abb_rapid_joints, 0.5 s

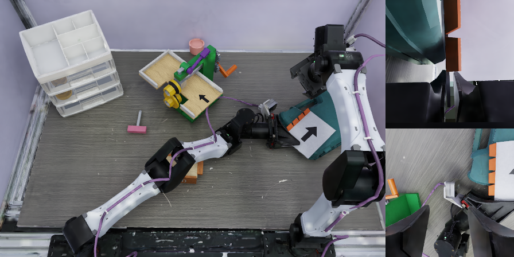R joints -2 97 98 -58 11 54, 414 -321 237, 53 -19 -82, -75 -56 -35, 50. L joints -53 175 139 37 40 -90, 311 -335 62, -6 -100 2, -1 2 100, 9. Camera -153 4 980, 49 -1 -87, -1 -100 0
T_ROB_R: MoveAbsJ [-2.1,96.7,97.8,-57.8,10.5,53.6], vmax, fine, tool0;
T_ROB_R: g_MoveTo 49.5;
T_ROB_L: MoveAbsJ [-52.9,175.2,138.9,37.4,40.3,-89.8], vmax, fine, tool0;
T_ROB_L: g_MoveTo 8.7;

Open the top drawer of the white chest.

T_ROB_L: MoveAbsJ [-52.9,175.3,138.7,36.3,40.3,-89.6], vmax, fine, tool0;
T_ROB_L: g_MoveTo 29.6;
